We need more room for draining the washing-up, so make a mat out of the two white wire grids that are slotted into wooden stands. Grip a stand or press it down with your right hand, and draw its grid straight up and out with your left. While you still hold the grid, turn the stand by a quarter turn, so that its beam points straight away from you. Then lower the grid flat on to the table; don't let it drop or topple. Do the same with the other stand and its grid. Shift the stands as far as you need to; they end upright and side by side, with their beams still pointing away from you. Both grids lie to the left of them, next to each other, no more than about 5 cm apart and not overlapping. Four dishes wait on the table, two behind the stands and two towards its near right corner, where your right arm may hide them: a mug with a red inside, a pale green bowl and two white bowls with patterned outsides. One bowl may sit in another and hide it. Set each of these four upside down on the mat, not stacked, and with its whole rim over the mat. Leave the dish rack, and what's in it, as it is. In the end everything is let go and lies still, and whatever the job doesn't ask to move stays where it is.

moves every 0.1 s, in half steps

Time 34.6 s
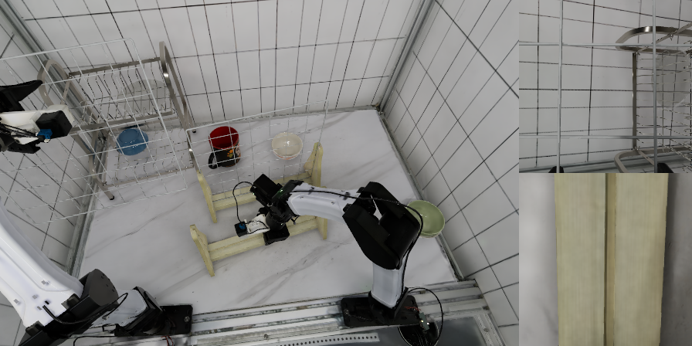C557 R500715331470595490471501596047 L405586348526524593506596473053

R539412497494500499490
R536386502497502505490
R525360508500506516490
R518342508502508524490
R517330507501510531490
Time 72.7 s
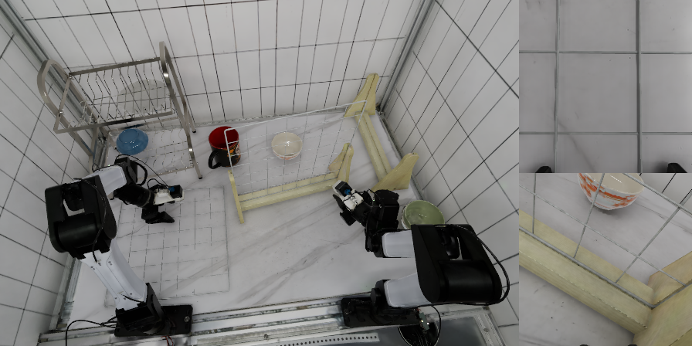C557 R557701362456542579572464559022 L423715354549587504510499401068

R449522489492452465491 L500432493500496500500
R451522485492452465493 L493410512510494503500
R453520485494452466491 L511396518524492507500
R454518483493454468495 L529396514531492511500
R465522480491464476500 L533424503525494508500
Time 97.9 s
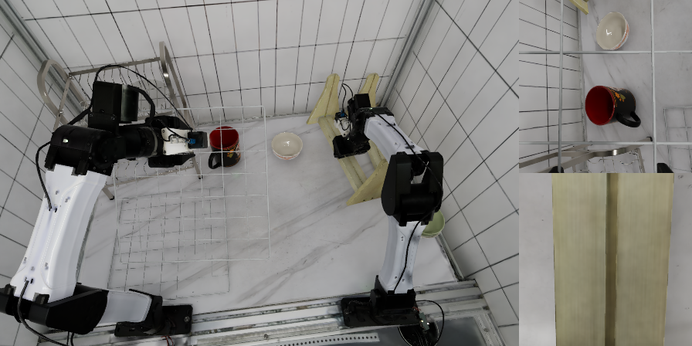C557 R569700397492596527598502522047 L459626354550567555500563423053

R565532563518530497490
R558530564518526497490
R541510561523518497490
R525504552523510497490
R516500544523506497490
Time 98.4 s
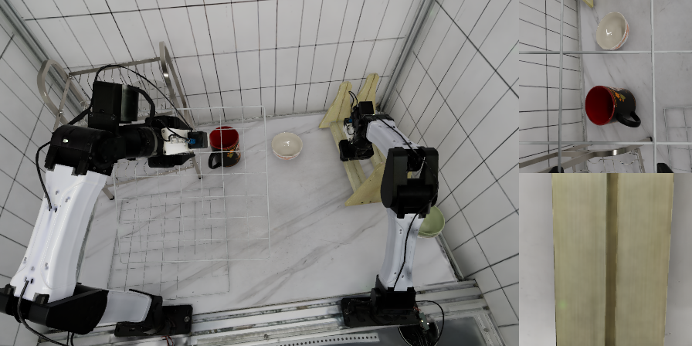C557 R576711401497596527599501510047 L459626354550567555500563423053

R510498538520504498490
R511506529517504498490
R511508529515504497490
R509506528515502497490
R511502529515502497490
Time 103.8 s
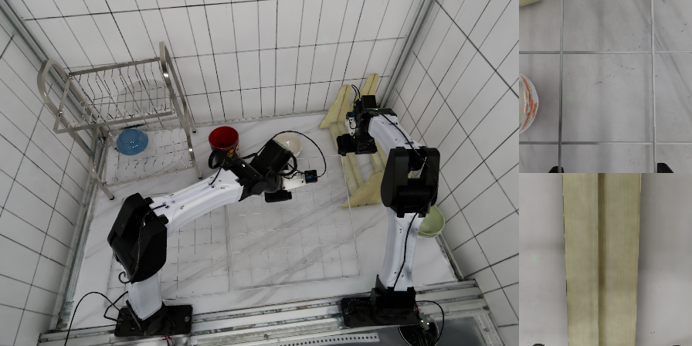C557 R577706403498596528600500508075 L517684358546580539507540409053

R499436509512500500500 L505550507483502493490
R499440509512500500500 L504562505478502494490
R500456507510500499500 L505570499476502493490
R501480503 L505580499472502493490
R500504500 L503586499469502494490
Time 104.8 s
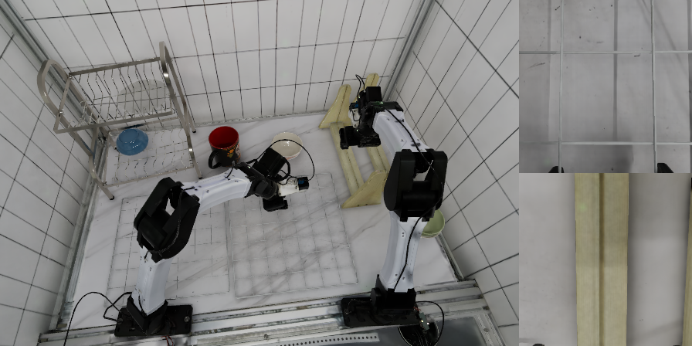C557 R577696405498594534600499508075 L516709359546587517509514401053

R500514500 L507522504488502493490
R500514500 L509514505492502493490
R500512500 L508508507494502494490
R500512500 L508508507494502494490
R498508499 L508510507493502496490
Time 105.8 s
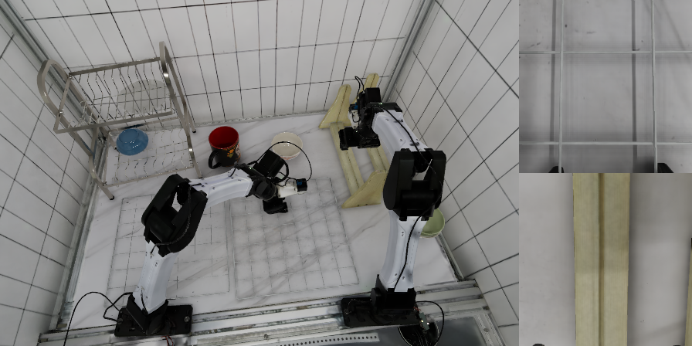C557 R577698405498594533600499508075 L516715359548587511509507401053

L503504506
L501500505
L501500505
L501500505
L501500505
L500500504
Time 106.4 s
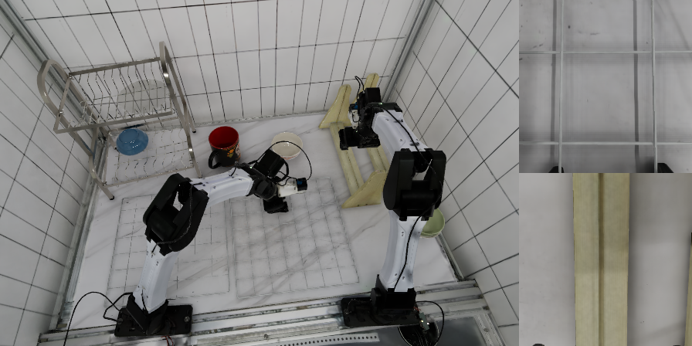C557 R577698405498594533600499508075 L516715360549587511510507401053

L500500500
hold
L501498494
L501500494
L500498496
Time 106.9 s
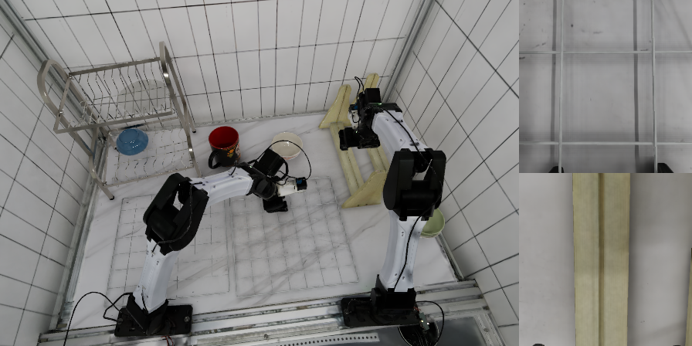C557 R577698405498594533600499508075 L516715360549587510509506401053

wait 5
L502498501
hold
L502500501
hold
L497506494496500502514
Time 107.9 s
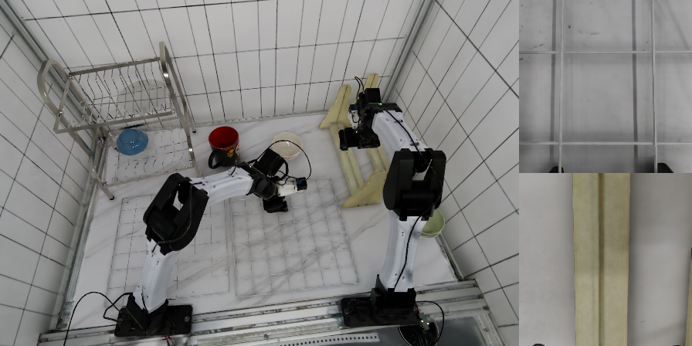C557 R577698405498594533600499508075 L516715360549587510509506401053

L493510492495500504509
L491492488494500506517
L488474488494498506507
R475492507504494493500 L491448495498496503505
R450484510508490486500 L498422503502494501500
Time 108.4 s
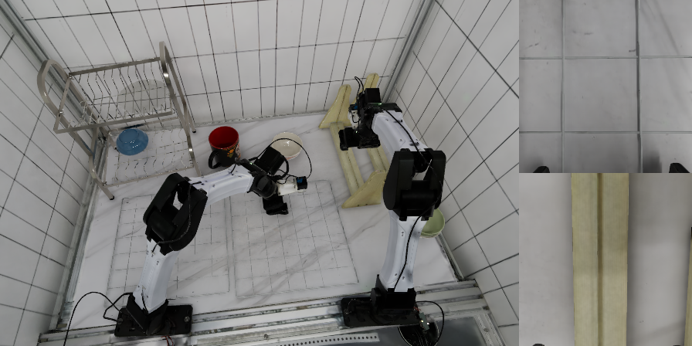C557 R577698405499594533600498509075 L516713359548588506509503400069

R450484510508490486500 L499424506504494500500
R432478509511486485492 L484418507506490497500
R429472510513486486492 L467422501506484497500
R425466510515486483495 L454424499504478498500
R441464510513490489500 L456448500503480499500
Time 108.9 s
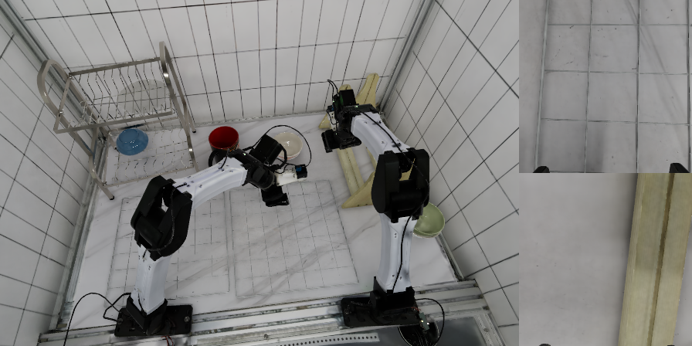C557 R562698405504593536597488520068 L515698361551585512514505401069

R439462509516490488492 L441458498502476501500
R438458510518490489492 L424466491501472503500
R429454510520488486495 L409460489501468503500
R439456509518490489500 L428458497505472503500
R433454507519488490491 L428454500506470501500
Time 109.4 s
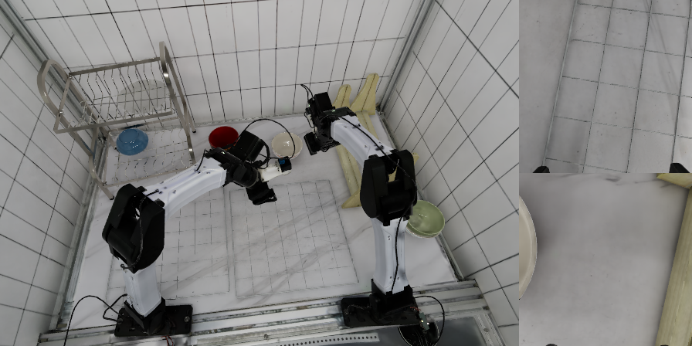C557 R548697405507591541594480529058 L504690359551584518527504404069

R434452510519488490491 L423462492506468501500
R426450512523486488495 L408466488503464502500
R437452512519490490500 L424470495505470503500
R429452514522488490493 L427464499506470501500
R430452517524488491493 L422468491506468501500
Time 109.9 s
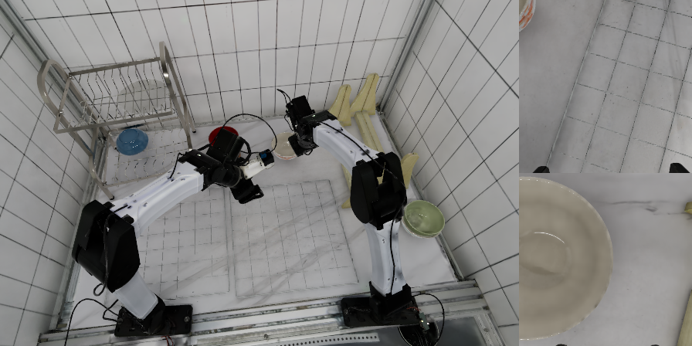C557 R535694404509587548589472535047 L493682357550582527541505409069

R421460517523486488500 L405470484503464502500
R434468515519488490500 L422474487503470502500
R429478514519486490500 L425470489506468501500
R427494513517486487500 L421476484503468502500
R418504510518484485500 L407478481503464502500
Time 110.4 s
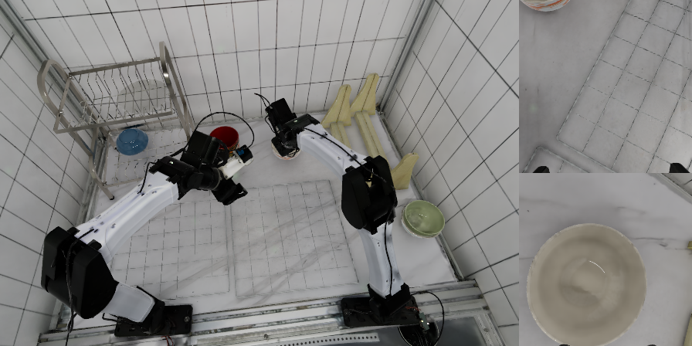C557 R522689404508581558583462541046 L480674355548580537555505417069

R429506510514486487500 L422480487503468502500
R433510507512488491500 L423480485504468500500
R441510510511490493500 L421482482504466500500
R434512510512490491500 L405480477504462500500
R448510509508492493500 L425484482503470502500
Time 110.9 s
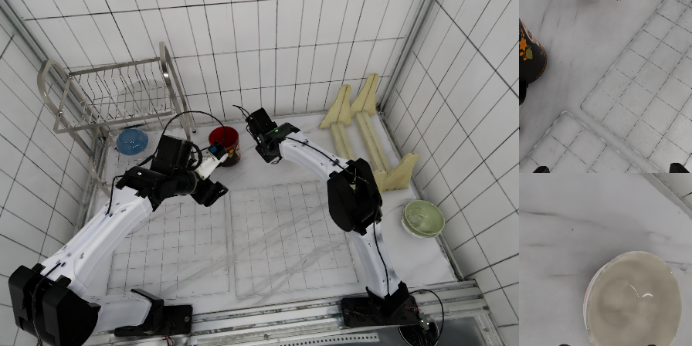C557 R509692403508578562577456546046 L466666352544576548569506428069

R463506508507494495500 L427482483504468500500
R482500511506498497500 L424488479502466501500
R494496515507500500500 L408486474503462499500
R496496514507502500500 L403476471505458499500
R496498514 L404476470506458497500
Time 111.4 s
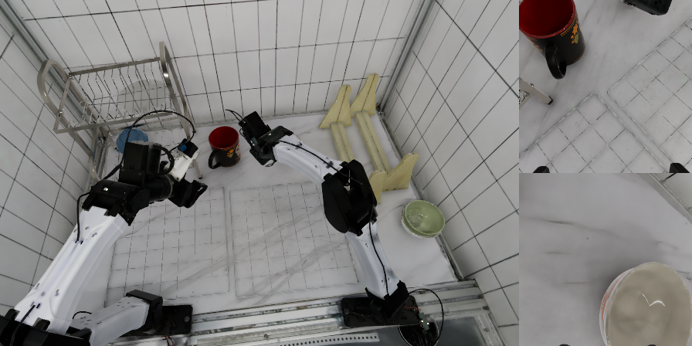C557 R506692403507577564575454547046 L453658348537571560582505442069

R497500510 L412482472504460498500
R498502508 L412486472504460498500
R498502503 L413486470504460498500
R499500502 L418488471504462498500
L420484467505460496500
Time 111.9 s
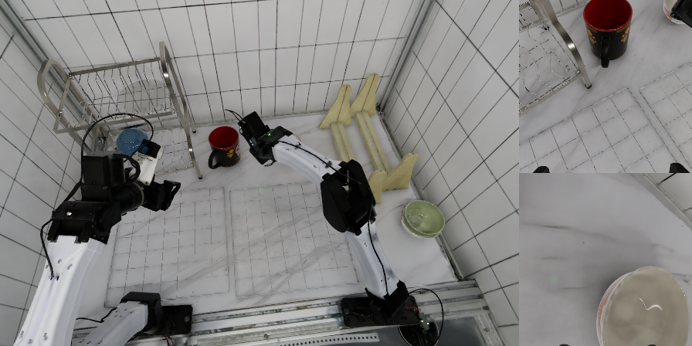C557 R506693404508576565575453546046 L437651343525565571593504463069

L420484467506460494500
L429486470503464495500
L435484472505466496500
L447484476505470496500
L449478480506472497500
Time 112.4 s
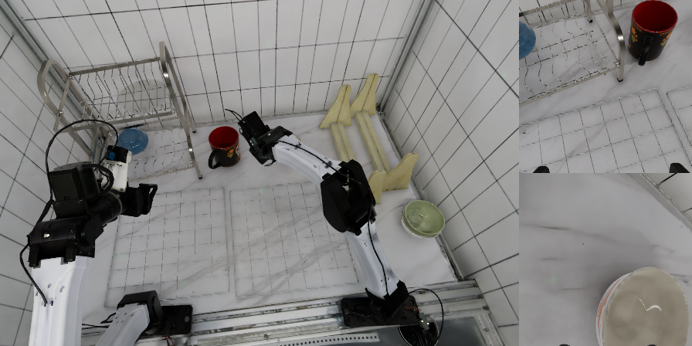C557 R505693404508576565575453546046 L425647338512563577599502484069

L456476484508476498500
L464478486510480499500
L469482489507482500500
L474486489507484500500
L475486492506486501500
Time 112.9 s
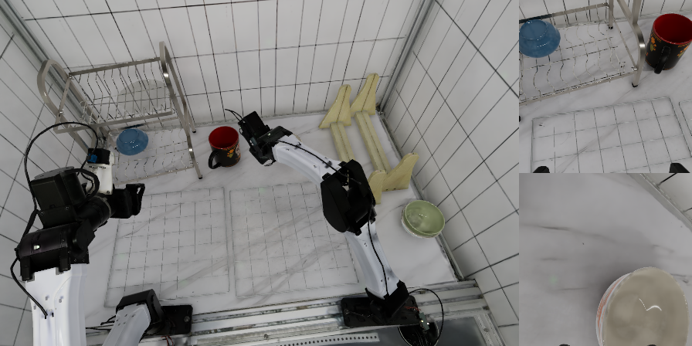C557 R505693404508576565575453546046 L419644336505560580600500493069

L476486493506486501500
L476486493506486501500
L477484491506486501500
L479488492506488501500
L485488494505490503500
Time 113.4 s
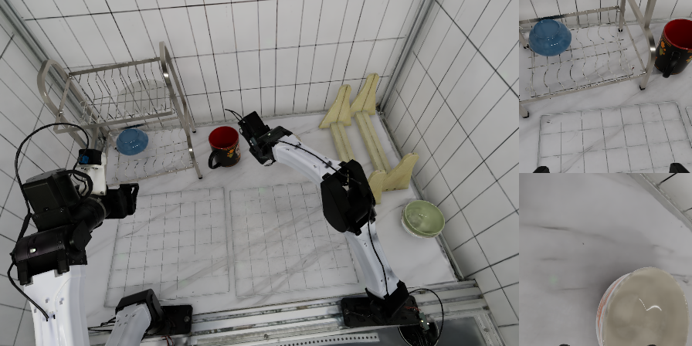C557 R505693404508576565575453546046 L416643335501559581600500498069

L490492497505494503500
L492492498503494502500
L491492499503494502500
L489492498503494502500
L491494499503494502500
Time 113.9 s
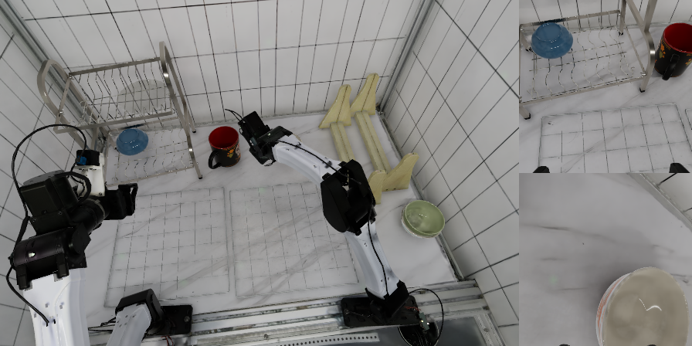C557 R505693404508576565575453546046 L416642334501557582600500499069

L491496499502494504500
L493498500
L494500503
L495500504
L498500503
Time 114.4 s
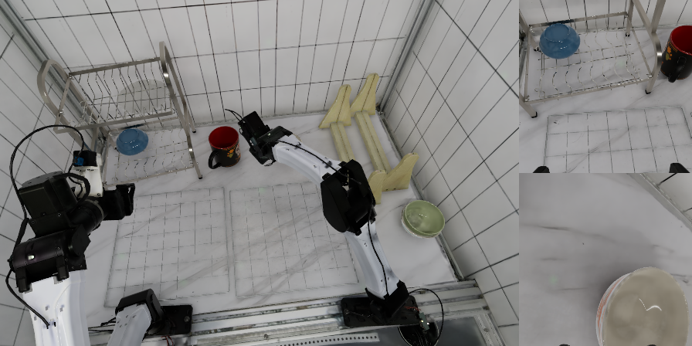C557 R505693404508576565575453546046 L415641334497557582600501502069

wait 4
L502504501
hold
hold
hold
R503508499497500498500
R507514500495502497500
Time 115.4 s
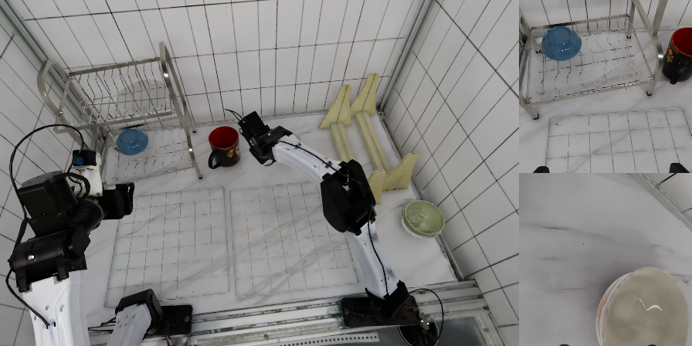C557 R505693404508576565575453546046 L415641334497556583600502503069

R512530507491504495500
R514544513490504494500
R517554519491504495500
R523558520490506497500
R524552519494504499500
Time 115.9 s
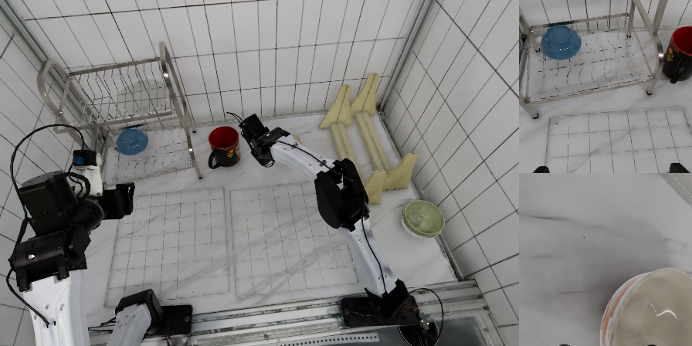C557 R508701406512578561575453546046 L415641334497556583600502503069

R519546518
R515542514
R515546511
R510546506
R510542506497498498489
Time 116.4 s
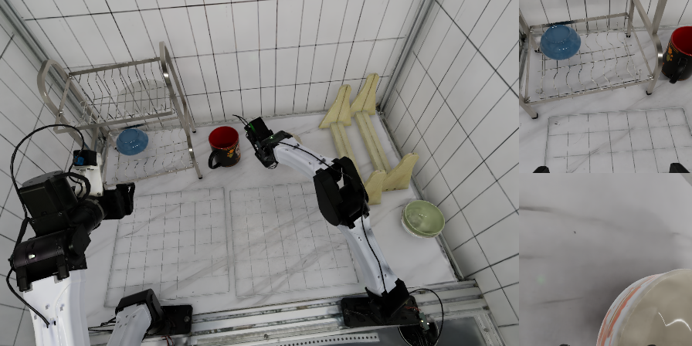C557 R510707409512579561576453545043 L415641334497556583600501502069

R509538505497498498489
R511538502497498498494
R512536500
R513534498
R512532500495498497493
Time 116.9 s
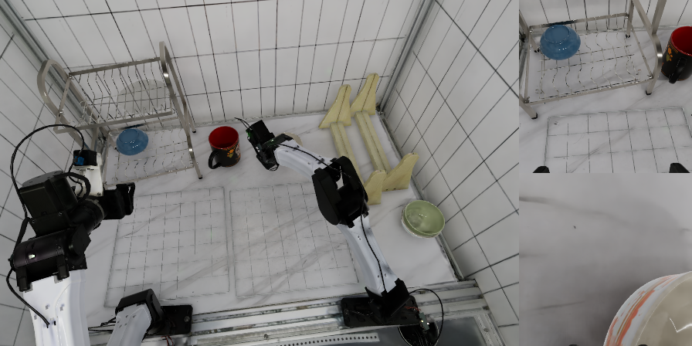C557 R512710409513579560576453545034 L415641334498556583600501502069

R512530500495498497493
R510526499496496495500
R507522500
R508522498
R508522498
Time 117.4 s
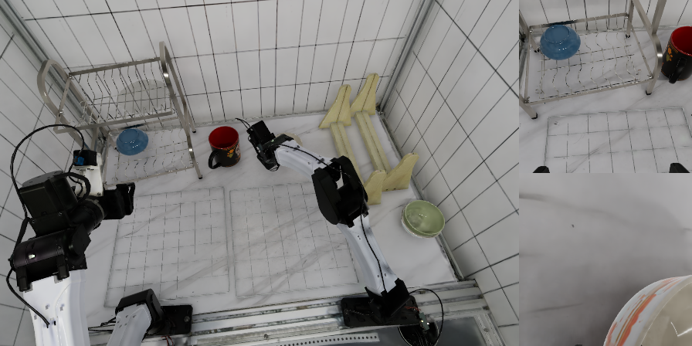C557 R512711409513579560576453545029 L415641334498556583600501502069

R506522497
R507522495
R507520495
R505516496
R504510498
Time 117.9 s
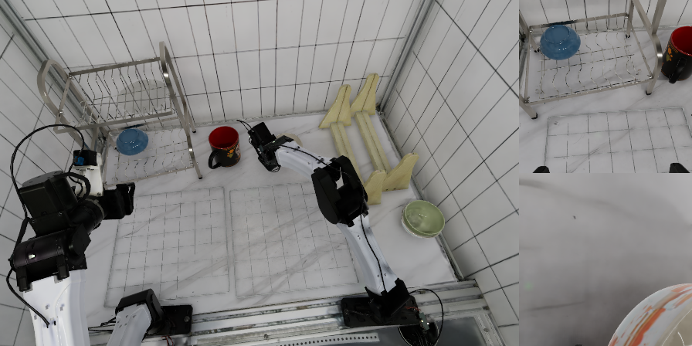C557 R513714409513579559575453547029 L415641334498556583600501502069

R501506498
hold
hold
hold
R498500499499500502471
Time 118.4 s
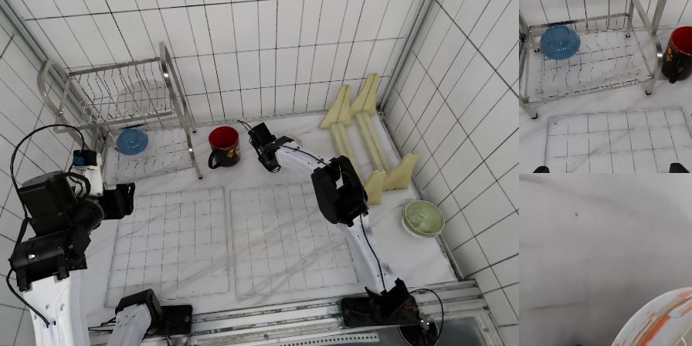C557 R513714409514579560574452547022 L415641334498556583600501502069

R498500499499502502471
R499502497499502502487
R500506493496500502487
R500506493496500502487
R503500488493500500490
R507496481490500497490
R507472481489500498490
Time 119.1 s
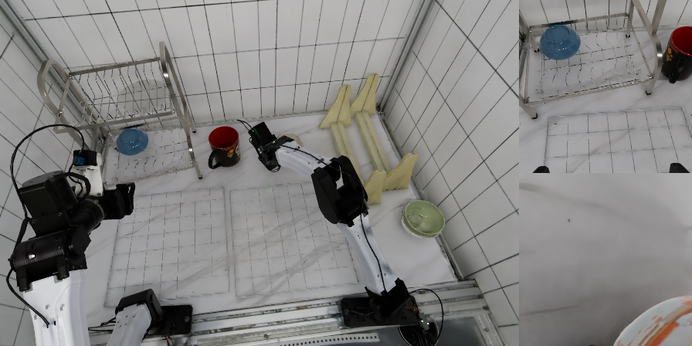C557 R513713410514579560574452546014 L415641334498556583600501502069

R504446481489502498490
R496420484492502507490
R484396491499504513490
R461376484506506526490
R439356474510508538490
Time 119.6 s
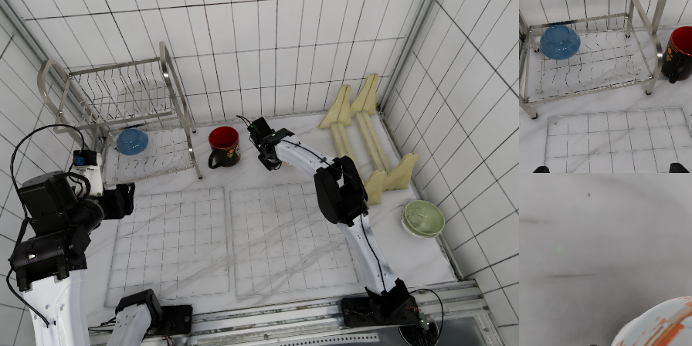C557 R512710404511587549577462550013 L415641334498556583600501502069

R448364481513508533490
R434356478516506537490
R428356477519506539490
R425360470517506542490
R419362464515506546490
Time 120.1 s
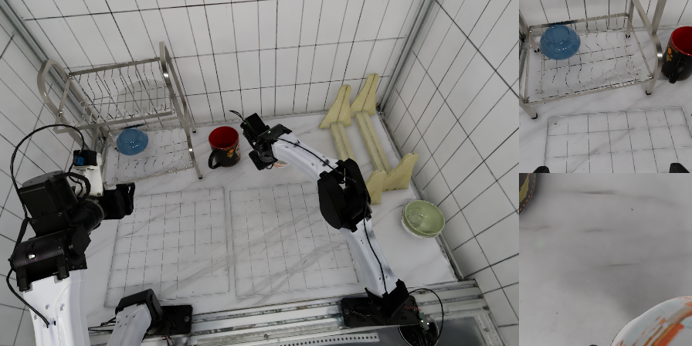C557 R501701396496589546585479548013 L415641334498556583600501502069

R417370459512506546490
R424384460509506544490
R423394457507506543490
R421398456506506545490
R424398460509506544490
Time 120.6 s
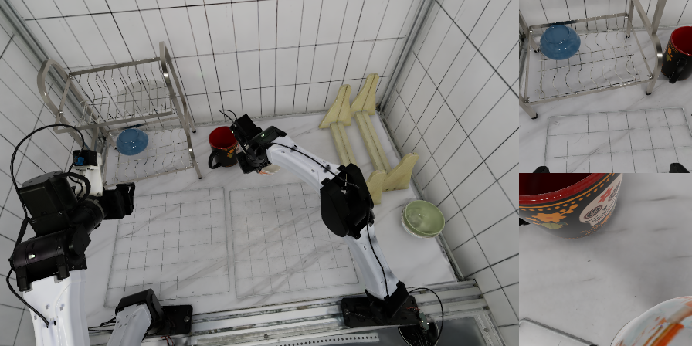C557 R488695385480589540590500545013 L415641334498556583600501502069

R417390463510508550490
R411386467511508553490
R414384473512508551490
R410384471511506553490
R409386470510506554490
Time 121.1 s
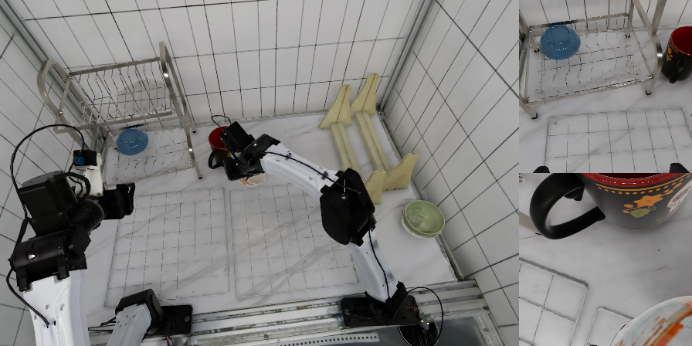C557 R476692376464586535589522539013 L415641334498556583600501502069

R415388471509506552490
R409384470510506554490
R405380468509506556490
R412380472510506554490
R409374470508506558490
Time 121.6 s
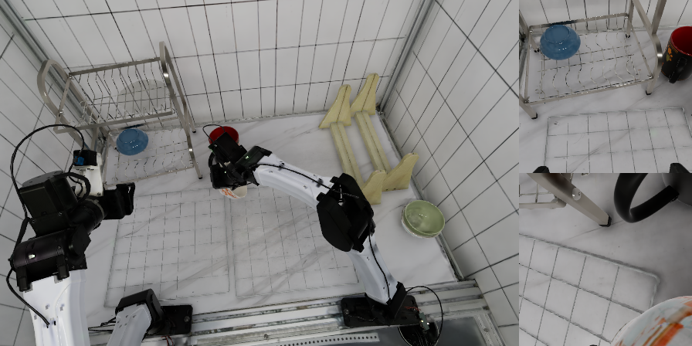C557 R462690366449581529585542532013 L415641334498556583600501502069

R405372468507506560490
R425374482512506551490
R432374486514504547490
R427372483512506551490
R417368475509506556490
